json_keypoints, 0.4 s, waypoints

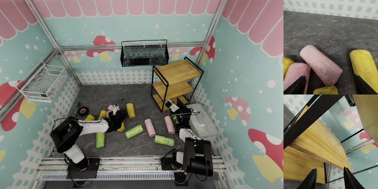R 373 -331 191, 99 6 -10, 11 -60 79, 47. L 353 109 92, 86 16 -49, 19 -98 2, 80. Camera -143 -94 893, 64 1 -77, 0 -100 -2
{"right": {"points": [253.4, -337.3, 203.5, 368.8, -310.7, 164.8, 376.4, -350.5, 217.9]}, "left": {"points": [250.4, 90.3, 150.1, 362.9, 59.7, 92.5, 344.1, 158.3, 90.8]}}

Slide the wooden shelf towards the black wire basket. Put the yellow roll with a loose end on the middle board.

{"right": {"points": [258.5, -354.8, 180.3, 372.3, -317.8, 146.4, 374.7, -323.9, 211.9]}, "left": {"points": [239.1, -9.6, 150.5, 345.4, -34.1, 79.8, 321.8, 62.9, 81.2]}}
